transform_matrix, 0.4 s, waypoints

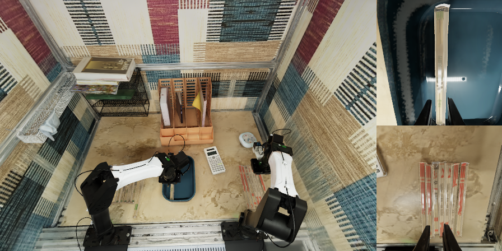R 233 -398 127, 15 1 -99, 0 -100 -1, 18. L 230 27 57, 16 1 -99, -2 -100 -2, 19. Camera -112 -59 915, 63 -1 -77, -3 -100 -1
right matrix: 0.988 0.001 0.153 0.233 0.000 -1.000 0.009 -0.398 0.153 -0.008 -0.988 0.127; gripper: 0.018
left matrix: 0.987 -0.022 0.156 0.230 -0.024 -1.000 0.013 0.027 0.156 -0.017 -0.988 0.057; gripper: 0.019

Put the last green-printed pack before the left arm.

right matrix: 0.988 0.001 0.154 0.233 0.000 -1.000 0.007 -0.398 0.154 -0.007 -0.988 0.128
left matrix: 0.986 -0.022 0.166 0.230 -0.023 -1.000 0.005 0.026 0.166 -0.008 -0.986 0.032; gripper: 0.018
